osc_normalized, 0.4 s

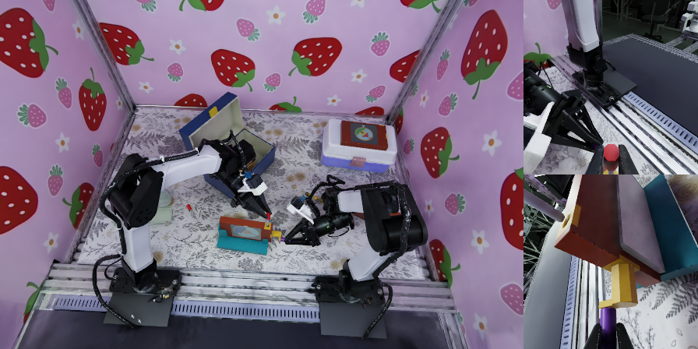R 129 -121 74, -29 88 -38, 70 -8 -71, 12. L 156 -47 197, -63 -72 -27, -75 66 1, 11. Camera -194 -42 911, 56 1 -83, 4 -100 1

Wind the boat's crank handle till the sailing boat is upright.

[0.000, 0.000, 0.000, 0.000, 0.000, 0.000, 0.81, -0.001, 0.000, -0.055, 0.000, 0.000, 0.000, 1.00]
